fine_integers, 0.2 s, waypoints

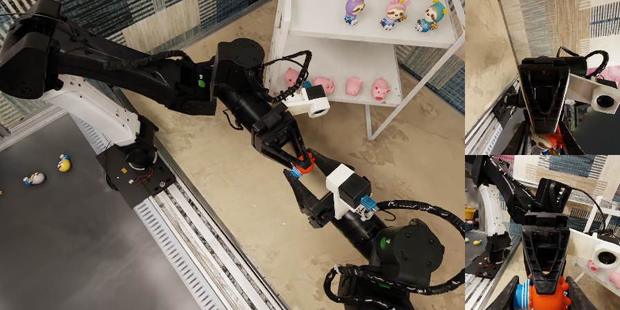R 187 -4 252, -3 100 9, 99 2 17, 50. L 189 1 253, 1 -100 -9, -15 -9 98, 28. Camera -22 -80 700, 27 33 -91, 78 -63 0
18675,-350,25243,-10397,-12708,-13557,4959,18860,72,25337,16537,-1171,1263,2781

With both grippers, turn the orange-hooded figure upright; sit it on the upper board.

18564,-449,25139,-8542,-14914,-16090,4552,18795,74,25346,16256,-4041,3799,2426
